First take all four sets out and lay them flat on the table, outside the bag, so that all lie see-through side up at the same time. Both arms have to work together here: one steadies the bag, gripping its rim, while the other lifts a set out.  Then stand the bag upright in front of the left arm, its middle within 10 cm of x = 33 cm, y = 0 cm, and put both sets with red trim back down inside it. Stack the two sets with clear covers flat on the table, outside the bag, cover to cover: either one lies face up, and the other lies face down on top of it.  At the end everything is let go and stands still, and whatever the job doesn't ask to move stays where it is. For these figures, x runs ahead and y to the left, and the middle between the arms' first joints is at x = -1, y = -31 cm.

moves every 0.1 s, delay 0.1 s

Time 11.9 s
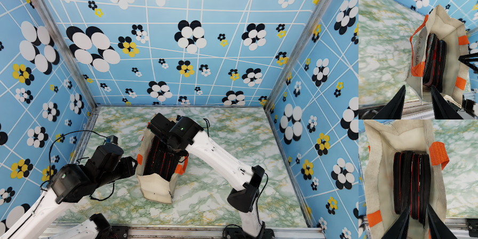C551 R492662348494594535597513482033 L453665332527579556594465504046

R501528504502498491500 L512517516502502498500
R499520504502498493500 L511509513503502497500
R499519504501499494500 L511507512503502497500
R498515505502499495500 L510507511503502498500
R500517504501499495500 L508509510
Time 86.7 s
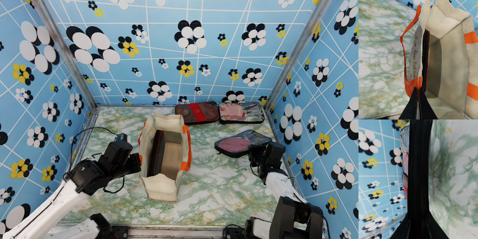C551 R588698368492557582507582443019 L458670338529577556593463502003

R520461536529513494490
R516454535529510494490
R518462533527512495490
R521471530524515495490
R518470528523513496490
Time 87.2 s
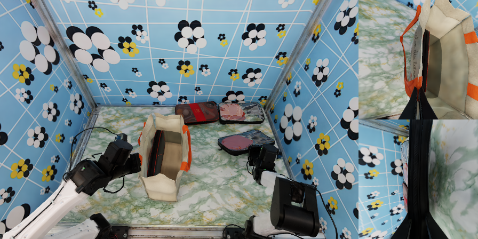C551 R592704375505549587504587451017 L458670338529577556593463502003

R520477526521515497490
R523484523519517498490
R523487522517517498490
R522489519515516499490
R520490517513514499490
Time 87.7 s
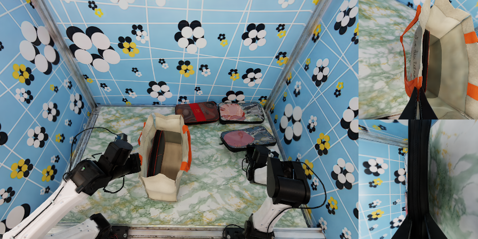C551 R595710381518539590501592460017 L458670338529577556593464502003

R519493515510513499490
R518494513508512499490
R516494509506510499490
R515495507504508499490
R513497505503507499490
